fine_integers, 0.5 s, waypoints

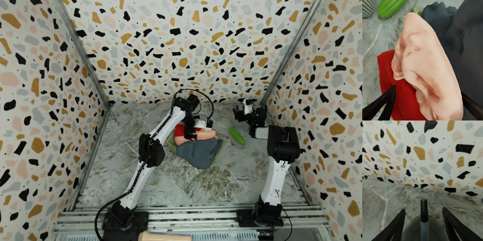R 597 -330 113, 94 28 -19, 28 -96 -1, 69. L 399 -36 127, -4 -40 -92, -98 20 -5, 94. Camera -125 62 875, 64 -2 -77, -2 -100 0
59727,-32990,11288,-22655,-3121,-18615,6906,39911,-3602,12676,17755,-22017,4211,9375

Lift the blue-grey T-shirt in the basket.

53079,-34992,15360,-22502,-3266,-18728,9440,38825,-1309,20489,17813,-21985,5991,9436
